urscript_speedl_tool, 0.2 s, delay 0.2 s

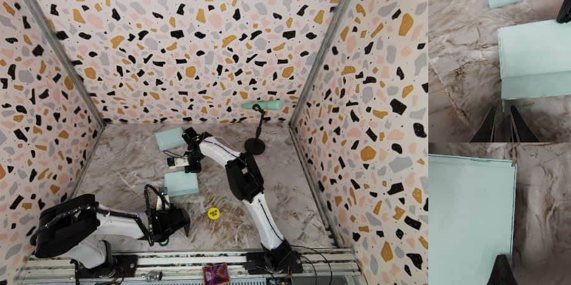R -117 802 516, -39 92 -4, -24 -6 97, 0. L -201 820 361, -17 55 81, 99 10 14, 15. Camera 858, 1 75 66, 100 -1 0

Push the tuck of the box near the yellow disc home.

speedl(in_tool([0.000, 0.000, 0.000, 0.00, 0.00, 0.00]), a=5) # right
rq_move(255) # right
speedl(in_tool([0.000, 0.001, -0.062, -0.01, 0.01, -0.17]), a=5) # left
rq_move(211) # left
